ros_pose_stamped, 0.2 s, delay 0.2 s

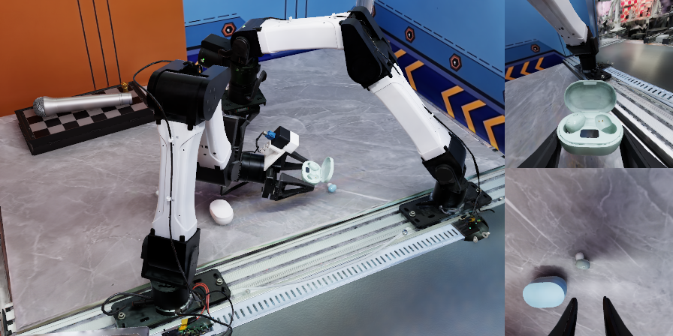R 390 5 65, 22 0 -98, -3 -100 -1, 27. L 136 -37 78, -44 -88 -15, -87 47 -17, 58. Camera -623 446 790, 71 -34 -61, -42 -91 0
right_pose: {position: {x: 0.3900, y: 0.0052, z: 0.0653}, orientation: {x: -0.994, y: 0.018, z: -0.110, w: 0.002}}
right_gripper: {position: 0.0273}
left_pose: {position: {x: 0.1356, y: -0.0370, z: 0.0775}, orientation: {x: 0.340, y: -0.679, z: 0.389, w: 0.522}}
left_gripper: {position: 0.0578}

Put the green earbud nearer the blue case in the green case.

right_pose: {position: {x: 0.4073, y: 0.0117, z: 0.0445}, orientation: {x: -0.991, y: 0.016, z: -0.133, w: -0.005}}
right_gripper: {position: 0.0281}
left_pose: {position: {x: 0.1319, y: -0.0360, z: 0.0763}, orientation: {x: 0.338, y: -0.680, z: 0.379, w: 0.529}}
left_gripper: {position: 0.0469}
